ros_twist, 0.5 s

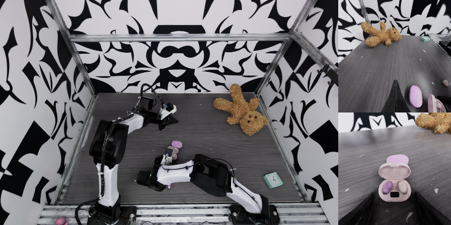R 257 55 13, 83 -30 -47, -33 -94 1, 80. L 413 23 135, 7 -93 -35, -100 -8 3, 0. Camera -115 73 879, 62 -1 -78, -1 -100 1

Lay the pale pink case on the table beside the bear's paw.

right_twist: {linear: {x: -0.001, y: 0.000, z: 0.000}, angular: {x: 0.00, y: 0.00, z: 0.00}}
right_gripper: {position: 0.080}
left_twist: {linear: {x: 0.000, y: 0.000, z: 0.000}, angular: {x: 0.00, y: 0.00, z: 0.00}}
left_gripper: {position: 0.000}
